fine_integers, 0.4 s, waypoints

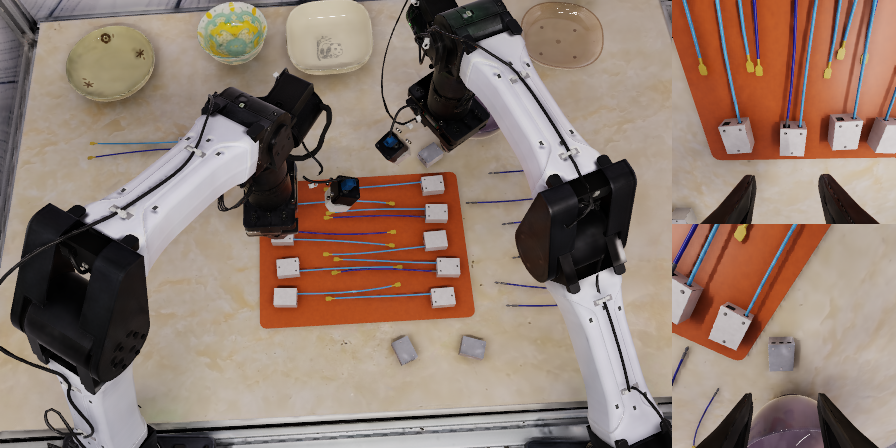R 466 -109 66, 5 1 -100, 79 61 5, 51. L 327 127 72, -1 1 -100, -100 -6 1, 44. Camera 6 12 853, 37 4 -93, 1 -100 -4
46601,-10877,6571,13718,27795,529,5060,32721,12688,7206,22819,-21568,-145,4372

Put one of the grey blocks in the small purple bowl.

45896,-10251,4784,13792,27738,542,5048,32074,13061,4066,22432,-21977,-259,4301
